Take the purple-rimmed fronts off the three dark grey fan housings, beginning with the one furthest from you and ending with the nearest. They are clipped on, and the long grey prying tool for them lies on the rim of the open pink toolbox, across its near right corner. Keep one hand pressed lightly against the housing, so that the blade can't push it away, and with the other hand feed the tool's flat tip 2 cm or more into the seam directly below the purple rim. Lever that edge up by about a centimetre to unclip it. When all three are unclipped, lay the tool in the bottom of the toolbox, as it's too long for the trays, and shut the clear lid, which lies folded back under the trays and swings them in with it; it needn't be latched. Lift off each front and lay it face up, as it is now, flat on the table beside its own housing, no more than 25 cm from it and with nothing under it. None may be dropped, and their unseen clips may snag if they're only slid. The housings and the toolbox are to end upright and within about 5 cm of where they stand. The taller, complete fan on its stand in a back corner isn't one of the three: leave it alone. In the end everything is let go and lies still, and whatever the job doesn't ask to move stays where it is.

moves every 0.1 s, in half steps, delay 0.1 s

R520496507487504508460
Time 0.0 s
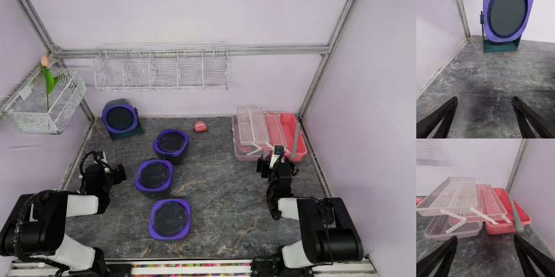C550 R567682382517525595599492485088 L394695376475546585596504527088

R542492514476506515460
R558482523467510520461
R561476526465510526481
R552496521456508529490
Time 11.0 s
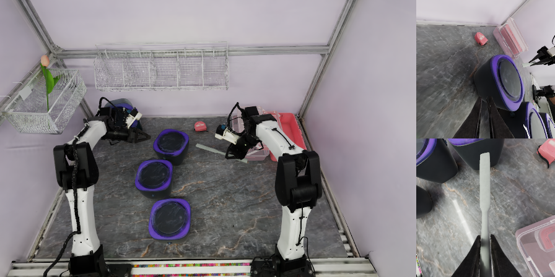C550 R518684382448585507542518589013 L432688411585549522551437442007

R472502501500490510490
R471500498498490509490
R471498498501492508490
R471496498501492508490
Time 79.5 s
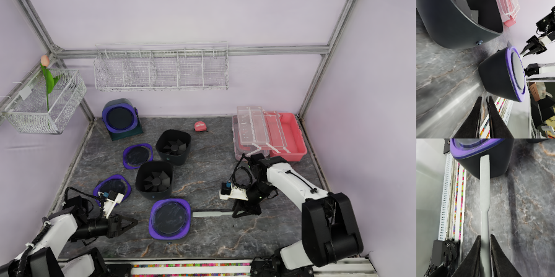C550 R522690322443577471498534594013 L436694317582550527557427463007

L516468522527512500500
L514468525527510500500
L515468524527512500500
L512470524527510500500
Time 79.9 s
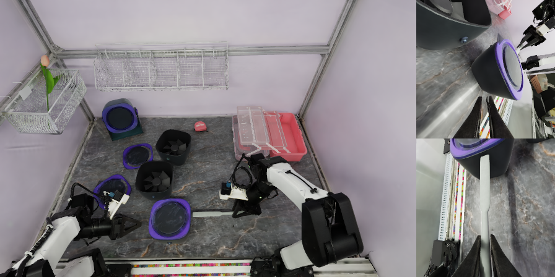C550 R522690322443577471498534594013 L439693315584550522554429455007

L512472524526510499500
L514470525527512500500
L511470526526510499500
L506470529524506498500
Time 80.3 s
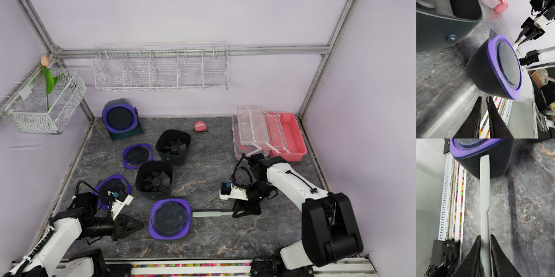C550 R522690322443577471498534594013 L442693314584551517552431450007

L500470533524502498500
L499470534524500498500
L499470534524500498500
L500470533524500498500
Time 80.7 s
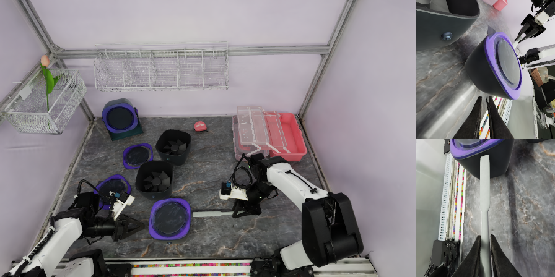C550 R522690322443577471498534594013 L442693314584552517552432448007

L501472528521500496500
L501478518514500495500
L503486510508500493500
L502490504
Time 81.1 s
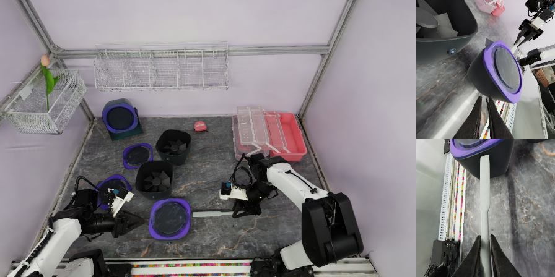C550 R522690322443577471498534594013 L442691317584550521552437443007

L502494501
hold
hold
hold
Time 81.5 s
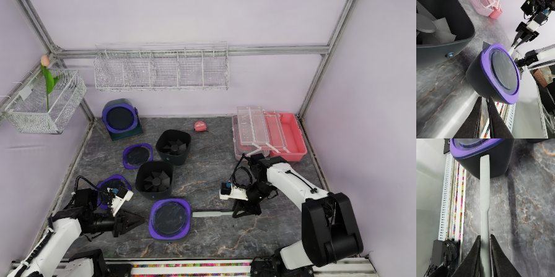C550 R522690322443577471498534594013 L443689318585548521551436442007

hold
hold
R493500492500494497490 L506504499
R486500485500490497490 L511504498
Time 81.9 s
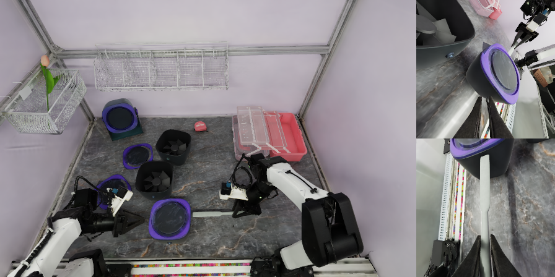C550 R521690322443577471497534594013 L442689318585548522551436442007

R488500486500490500490 L511506498
R495500494 L514510495
L515518494493498502500
L513520492493498502500
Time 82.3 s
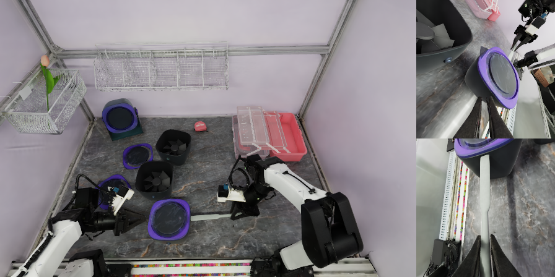C550 R520690321445577469494534594013 L444688319586547522550438440007

L506518495493496502500
L498520499494494505500
R499498502 L498520496494496505500
R498498503 L498520496494498505500
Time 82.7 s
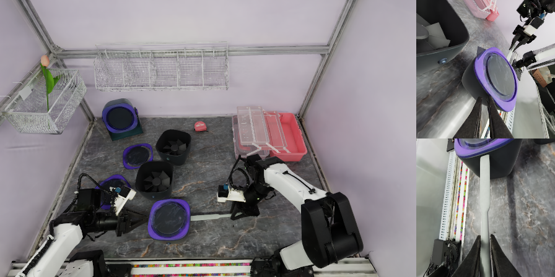C550 R520690321445577469494534594013 L446688318586546522549437440007

R496496505503500500490 L499522494495498506500
R497494508 L498518496496498505500
R496492509 L497512498
R496492512504500501490 L497504500
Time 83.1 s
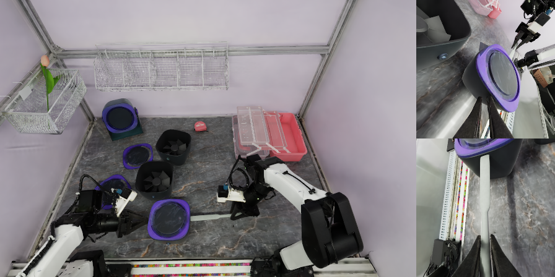C550 R520690321445577469493533594013 L446690318585548521550436442007

R495490514
R494488515506500502490
R492486517506500502490
R492486517506500502490
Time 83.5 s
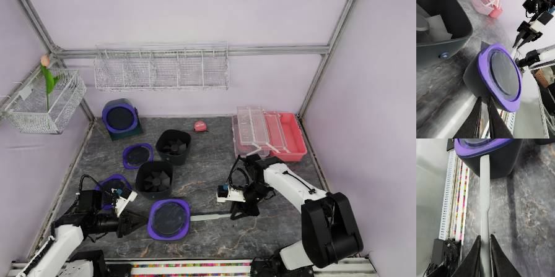C550 R520689321445578469493533594013 L445691318585549521551437442007

R492486517506500502490
R494488515506502502490
R495490514
R495490514
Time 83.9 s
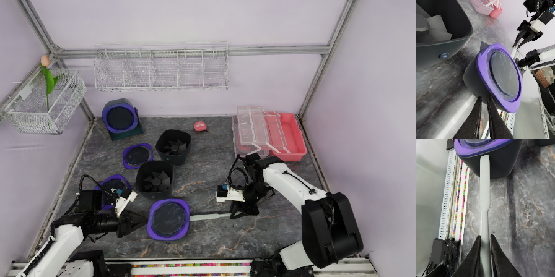C550 R519689321446578469493532594013 L445691318585549522551437442007

R495490514
R495490514
R496492512
R497494508
R498496503
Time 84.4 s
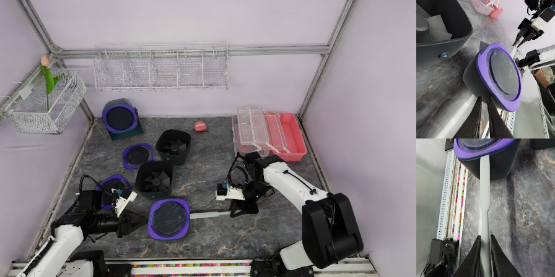C550 R519688322445579471493530595013 L445691318585549521551437442007

R498498503
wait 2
R495498496499496502490 L507498500
R492500491500494500490 L512498501
R490500490500492500490 L513498502
R493502490500494500490 L507498508
R493502490499494502490 L505498506
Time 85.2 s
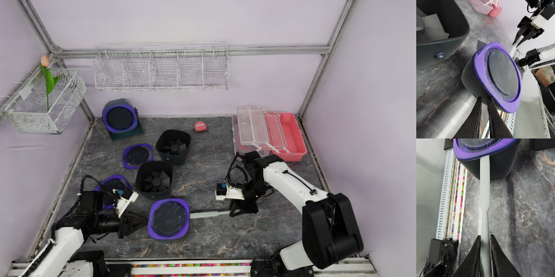C550 R519688323446579472493529595013 L446691317585549521551437441006

R490500490498494503490 L504498505
R490500490498494503490 L504496505
R490500490498494503490 L504496505
R492500491498496503490 L504496505
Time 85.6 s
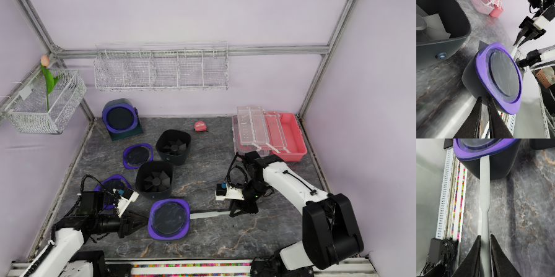C550 R519688323447580472492529595013 L446691318584549522552437442006

R492502491 L505494504
R492500491 L505494504
R491500488496500502490 L505494504
R489498484495502504490 L505494504
R489496482495506504490 L505494504
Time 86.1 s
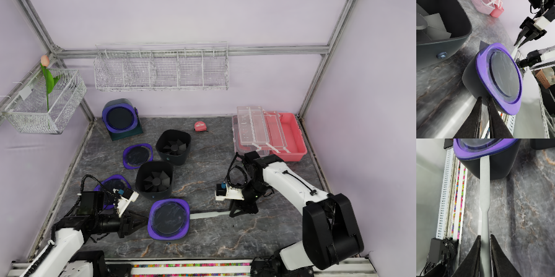C550 R519688322447580472492529595013 L446691318584550522552437443006

R487496480492508504490 L505494504
R487496478491510506490 L503494502
R488496479491510506490 L503494502
R489498482492508507490 L503494500
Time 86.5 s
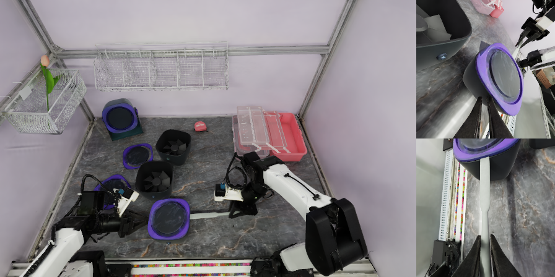C550 R518687321447580473497530595013 L447691318584550522552438442006

R491500486492506507490 L503494500
R491502488494504508490 L503494500
R491502488494502508490
R491502488494500508490
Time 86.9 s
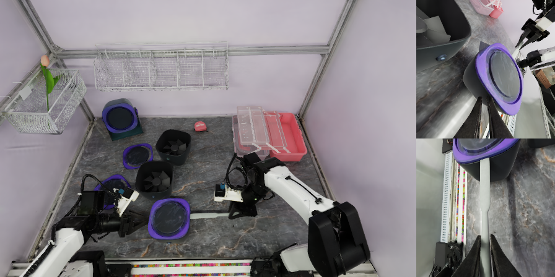C550 R518687320446580474499531595013 L447691318584549522552438442006

R492500491495500506490
R494498495496500505490
R495498496
R497498498
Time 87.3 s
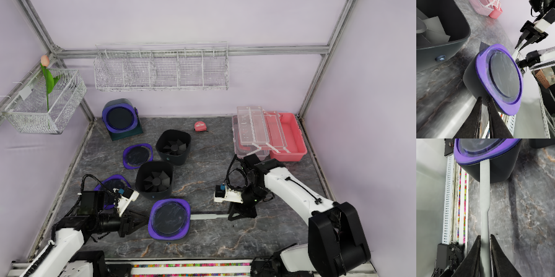C550 R517687319445579473499532595013 L447690318585549522551437442006

hold
hold
hold
hold
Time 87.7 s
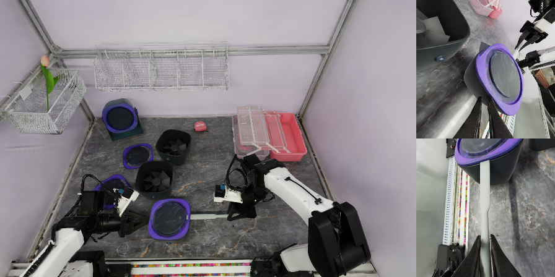C550 R517687319444578472499533594013 L447690318585548522551437441006

R496504499503500500490
R488508499
R488508499
R485506504
R486506509507502498490
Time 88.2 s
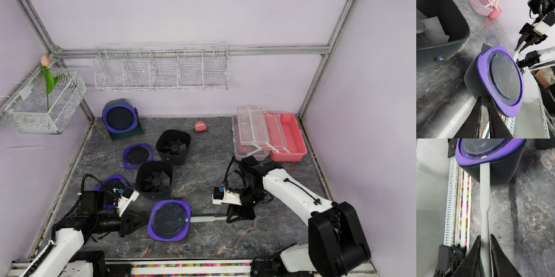C550 R516687317444577470498534594013 L447690318585548522551437441006

R484506511507502498490
R483506512507502498490
R482508517508502496490
R484508518508502496490
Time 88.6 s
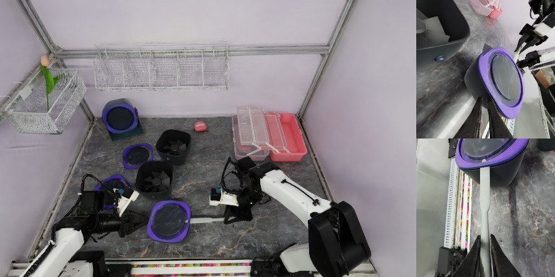C550 R513688316444577470497534594013 L447690318585548522551437442006

R490508520506504495490
R494508521506504495490
R499508522506504495490
R500508520506504495490
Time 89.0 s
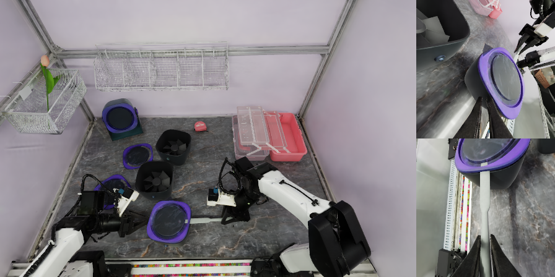C550 R511688316444577470497534594013 L447690318585548522551437442006

R501508518506502495490
R501508518506502495490
R502506517506502495490
R504504515505502496490
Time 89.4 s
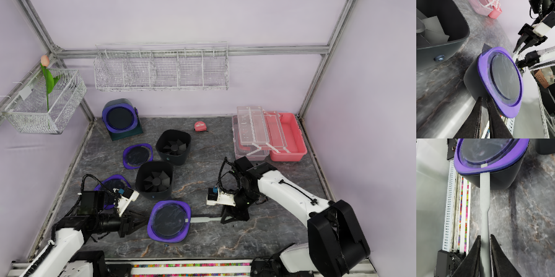C550 R511688317444577471497534594013 L447690318585548522551437442006

R503504512505502496490
R504502511504500495490
R504502508
R505502506
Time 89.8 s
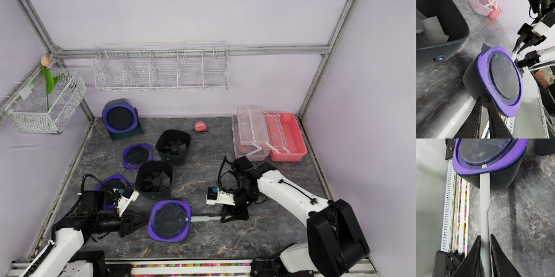C550 R511688318444578472498533595013 L447690318585548522551437442006

R506502502
R506504499
R506504499
R506504499
R504502501
R506502499
R506502499
R504502498
R504502498
R504502498
R503502500
R503502500
hold
R497506500501500508490
R493510500500500517490
R494512498499500514490
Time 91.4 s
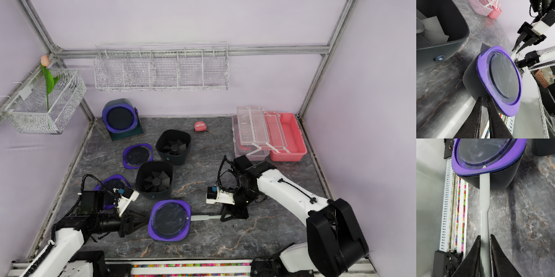C550 R511688319444578473497531595013 L447690318585548522551437442006

R491514496499500522490
R485514496498500526490
R486512495498500523490
R486506495498500519490
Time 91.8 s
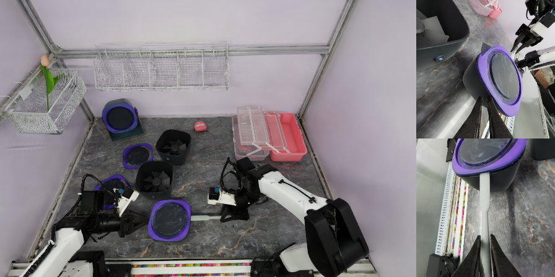C550 R511690319439574473495531595013 L447690318585548522551437442006

R488502496498500513490
R490500493494500511490
R493500490493500510490
R494500485491500508490
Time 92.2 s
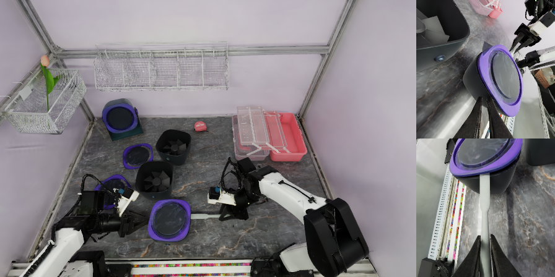C550 R510691321437573475494527596013 L447690318585548522551437442006

R494498485491500508490
R495496486491500508490
R496496489494498505490
R494496491494498505490
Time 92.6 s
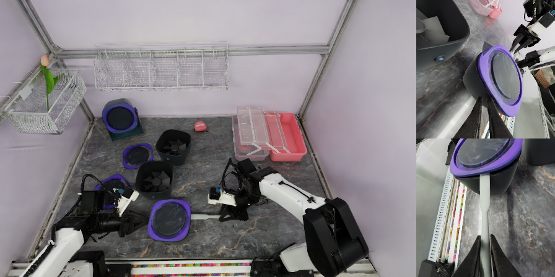C550 R509691320435572475494529596013 L447690318585548522551437442006

R496494492
R496494495
R498494496
hold
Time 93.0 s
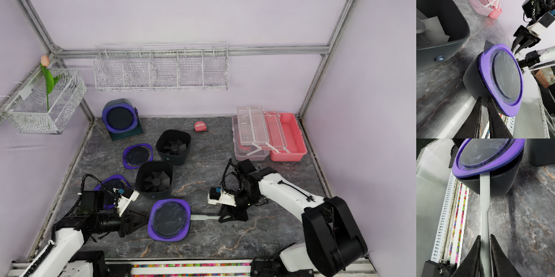C550 R509691319434570472494531595013 L447690318585548522551437442006

hold
hold
R502500504
R502500504
